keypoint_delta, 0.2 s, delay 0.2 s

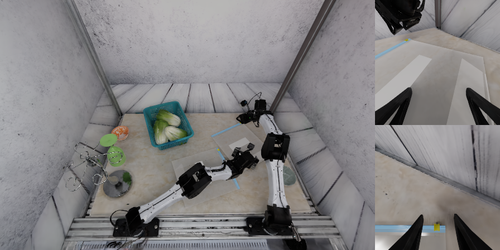R 384 828 802, -35 70 62, 88 0 48, 57. L 373 864 525, 55 37 75, 80 0 -60, 96. Camera 878, 0 75 66, 100 0 0

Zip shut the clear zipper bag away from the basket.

R501507496521501510479501488 L497522495495516494497510497
